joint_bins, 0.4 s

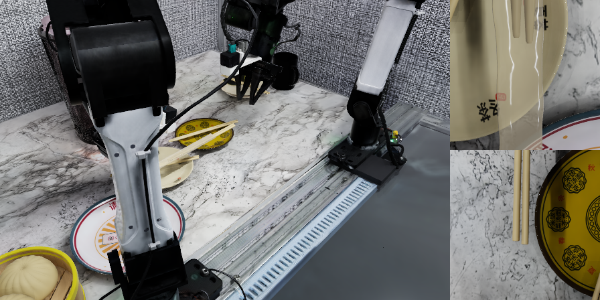R joints 21 83 59 -57 -24 -67, 231 -144 123, 0 42 -91, 100 0 0, 33. L joints -22 88 55 -52 14 67, 231 168 74, -1 -25 -97, -100 1 1, 14. Camera -282 464 516, 57 -60 -57, -72 -69 0

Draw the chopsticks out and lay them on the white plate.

148 136 124 162 134 163 91 128 128 128 128 128 128 23
